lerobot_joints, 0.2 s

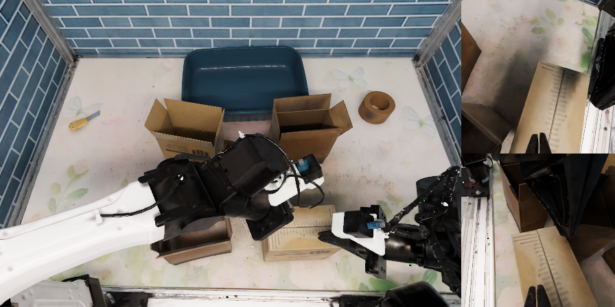R joints 16 33 37 -56 -48 -48, 119 -145 191, 20 82 -53, 98 -20 6, 0. L joints -61 87 72 -34 12 1, 167 -79 196, 12 -67 -73, -94 -32 14, 0. Camera -2 10 715, 48 3 -88, 2 -100 -2
{"right_j1.pos": 15.8, "right_j2.pos": 33.5, "right_j3.pos": 37.4, "right_j4.pos": -55.9, "right_j5.pos": -47.6, "right_j6.pos": -47.9, "right_grip.pos": 0, "left_j1.pos": -61.4, "left_j2.pos": 87.1, "left_j3.pos": 72.5, "left_j4.pos": -33.5, "left_j5.pos": 12.2, "left_j6.pos": 1.0, "left_grip.pos": 0}

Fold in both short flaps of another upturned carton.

{"right_j1.pos": 16.8, "right_j2.pos": 34.6, "right_j3.pos": 41.3, "right_j4.pos": -50.1, "right_j5.pos": -44.8, "right_j6.pos": -38.0, "right_grip.pos": 0, "left_j1.pos": -56.5, "left_j2.pos": 82.9, "left_j3.pos": 74.2, "left_j4.pos": -41.0, "left_j5.pos": 13.9, "left_j6.pos": 19.5, "left_grip.pos": 0}
